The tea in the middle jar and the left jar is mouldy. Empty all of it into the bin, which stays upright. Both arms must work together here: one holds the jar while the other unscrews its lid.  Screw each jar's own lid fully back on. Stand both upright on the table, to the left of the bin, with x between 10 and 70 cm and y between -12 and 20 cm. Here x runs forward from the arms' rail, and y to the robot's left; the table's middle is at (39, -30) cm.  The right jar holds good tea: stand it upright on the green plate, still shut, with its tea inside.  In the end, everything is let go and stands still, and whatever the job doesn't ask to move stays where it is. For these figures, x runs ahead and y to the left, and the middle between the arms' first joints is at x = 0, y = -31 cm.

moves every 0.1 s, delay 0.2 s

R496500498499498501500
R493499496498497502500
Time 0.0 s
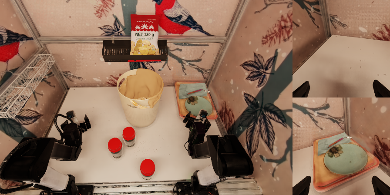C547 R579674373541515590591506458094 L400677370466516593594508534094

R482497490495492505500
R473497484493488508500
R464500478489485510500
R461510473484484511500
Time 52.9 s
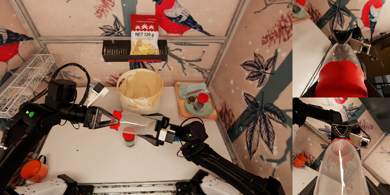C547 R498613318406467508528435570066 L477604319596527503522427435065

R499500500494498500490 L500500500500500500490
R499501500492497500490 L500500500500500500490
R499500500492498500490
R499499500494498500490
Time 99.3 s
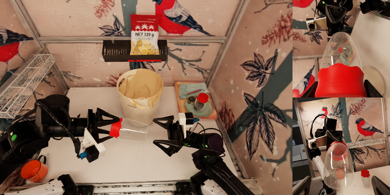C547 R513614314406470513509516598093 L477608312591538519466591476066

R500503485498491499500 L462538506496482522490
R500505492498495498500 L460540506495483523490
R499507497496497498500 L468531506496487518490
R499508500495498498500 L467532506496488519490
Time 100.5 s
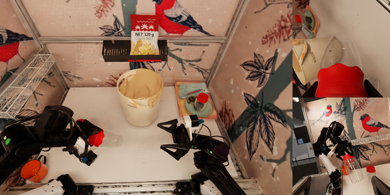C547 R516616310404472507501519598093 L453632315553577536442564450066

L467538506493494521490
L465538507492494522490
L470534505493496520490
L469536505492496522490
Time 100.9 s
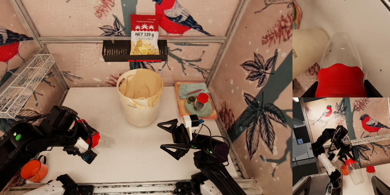C547 R516616310404471507501518598093 L445641317538586535437551442066

L467537506491496523490
L469532505492497520490
L467532506491497521490
L465534506490498523490
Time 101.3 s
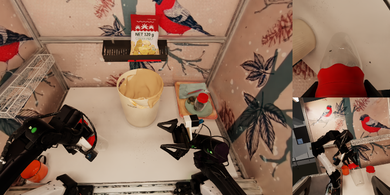C547 R516616310404471507501518598093 L438651320521593529433536435066

L470527503491499519490
L471528504491499520490
L472528504491499519490
L475525501492499517490
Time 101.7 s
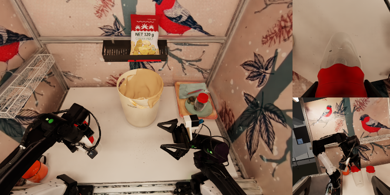C547 R516616310404471507501518598093 L431659324504598521431518430066

L478526499493500514490
L482523497495501511490
L483525496495500510490
L486523496495500509490
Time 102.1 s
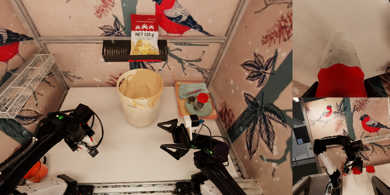C547 R516616310404471507501518598093 L428666326494599516430507429066

L488520495496501507490
L489516495497501506490
L489514494497501506490
L489513493497500505490
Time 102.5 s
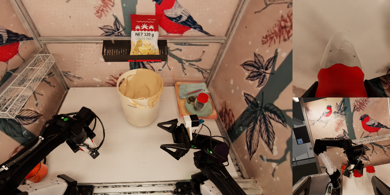C547 R516616310404471507501518598093 L426672326490599514430503428066

L489511492496500505490
L489511492496500505490
L489511492496501505490
L489510491496501505490
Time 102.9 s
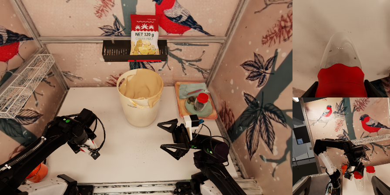C547 R516616310404471507501518598093 L426675327490598515430504428066

L489508490496501505490
L489506491496500505490
L489505490496500505490
L489505490495500505490
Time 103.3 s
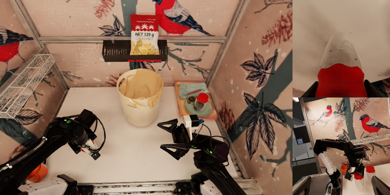C547 R516616310404471507501518598093 L426677327490598515430504429066

L489505490495500506490
L490504490496501505490
L492503492496501504490
L495501494497501503490
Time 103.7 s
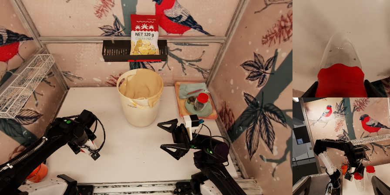C547 R516616310404471507501518598093 L425677326489598514430502428066

L497500496
L499500498
hold
hold
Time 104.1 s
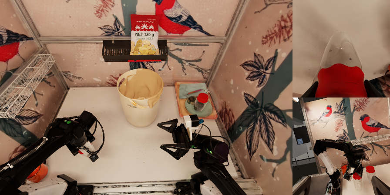C547 R516616310404471507501518598093 L424678325486598511430498429066

L501500501500500499529
L501500501500500499529
L501500501500500499524
hold
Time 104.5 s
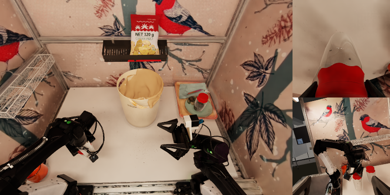C547 R516616310404471507501518598093 L423678324485598511430497429081

hold
hold
L501490501
L501480501
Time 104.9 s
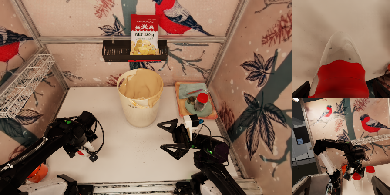C547 R516616310404471507501518598093 L423678324485598511430497429093

L501462501
L500451500
L499455497
L497465493497500502500
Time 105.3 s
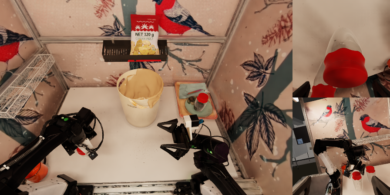C547 R516616310404471507501518598093 L424670326486598513430500429093

L496483490495500502500
L496493491496500502500
L497498493497500501500
L499498496
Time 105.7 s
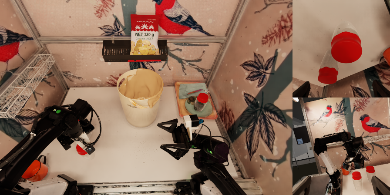C547 R516616310404471507501518598093 L424659326486598513430500429093

L499498498
L500498499
L500498500
L501498500
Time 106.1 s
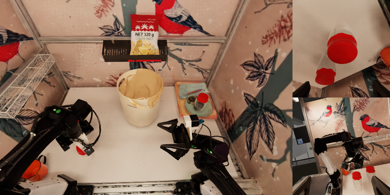C547 R516616310404471507501518598093 L423659325485598511430498429093

hold
hold
hold
hold
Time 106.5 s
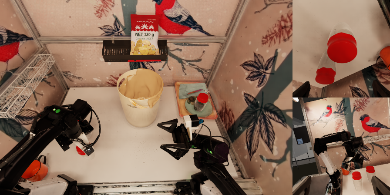C547 R516616310404471507501518598093 L423659325485598511430498429093

hold
hold
hold
hold
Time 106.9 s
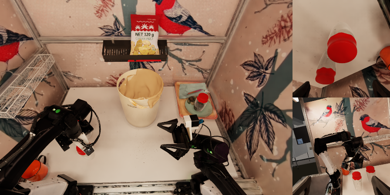C547 R516616310404471507501518598093 L423659325485598511430498429093

hold
hold
hold
hold
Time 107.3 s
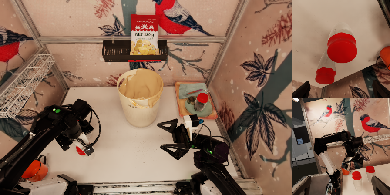C547 R516616310404471507501518598093 L423659325485598511430498429093

hold
hold
hold
hold
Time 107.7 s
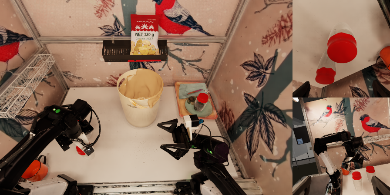C547 R516616310404471507501518598093 L423659325485598511430498429093

done
